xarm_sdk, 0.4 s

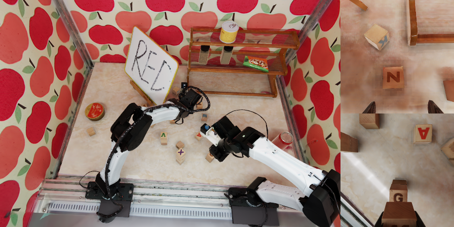R 168 -138 115, 19 24 -95, 74 -68 -3, 30. L 435 -1 57, 67 -1 -74, -2 -100 -1, 56. Camera -149 27 955, 50 3 -86, 5 -100 -1
right.set_servo_cartesian([167.8, -138.0, 115.5, -178.3, -17.7, 46.9])
right.set_gripper_position(265)
left.set_servo_cartesian([435.2, -0.9, 56.7, -179.5, -42.4, -1.6])
left.set_gripper_position(498)

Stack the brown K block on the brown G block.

right.set_servo_cartesian([167.8, -135.5, 101.3, -179.8, -19.7, 45.4])
right.set_gripper_position(145)
left.set_servo_cartesian([465.3, -0.6, 52.4, -180.1, -44.7, -0.4])
left.set_gripper_position(497)
